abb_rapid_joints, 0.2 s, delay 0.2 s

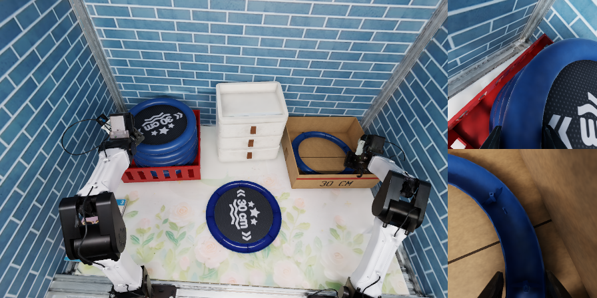R joints -18 135 101 -18 1 -1, 559 -488 32, 56 -18 -81, -31 -95 0, 37. L joints 13 99 78 -20 -11 -38, 475 438 209, 69 35 -64, 67 -65 37, 36. Camera -76 72 885, 62 1 -79, 5 -100 3
T_ROB_R: MoveAbsJ [-17.8,135.4,101.0,-18.4,0.8,-0.8], vmax, fine, tool0;
T_ROB_R: g_MoveTo 37.4;
T_ROB_L: MoveAbsJ [12.8,98.8,78.2,-19.7,-11.5,-38.5], vmax, fine, tool0;
T_ROB_L: g_MoveTo 36.4;

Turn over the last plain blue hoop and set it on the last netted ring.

T_ROB_R: MoveAbsJ [-17.7,134.1,102.0,-19.7,0.8,-0.9], vmax, fine, tool0;
T_ROB_R: g_MoveTo 23.7;
T_ROB_L: MoveAbsJ [12.8,98.8,77.8,-19.7,-11.5,-38.5], vmax, fine, tool0;
T_ROB_L: g_MoveTo 0.0;
